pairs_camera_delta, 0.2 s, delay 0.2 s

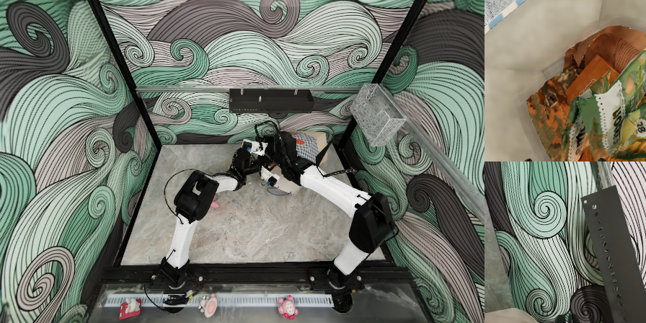R 67 -93 813, -45 -51 73, 25 -86 -45, 4. L 160 -6 911, 92 -25 29, -8 61 79, 38. Camera 887, 0 -65 -76

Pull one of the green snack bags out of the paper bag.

R: position x=+0 y=+0 z=+0 grip=-4 | L: position x=+0 y=+4 z=+7 rotation rx=-1.0 ry=-0.4 rz=+0.6 grip=+1
